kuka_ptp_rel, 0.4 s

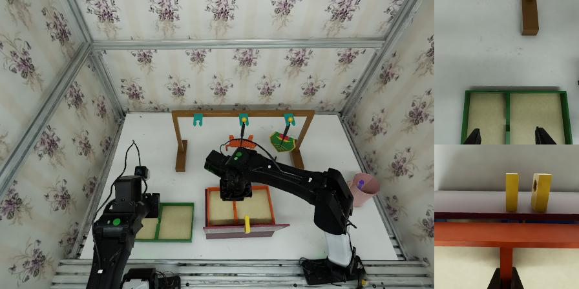R joints 52 116 100 -73 2 56, 245 0 111, 5 -1 -100, -7 -100 1, 8. L joints -5 49 46 -49 1 0, 239 282 179, 63 -6 -78, -10 -99 0, 46. Camera -109 95 891, 61 -6 -79, -10 -99 0

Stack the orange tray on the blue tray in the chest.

R: PTP_REL {A1 0.01, A2 0.28, A3 -3.82, A4 4.17, A5 0.00, A6 0.01}
R: GRIP(0.0)
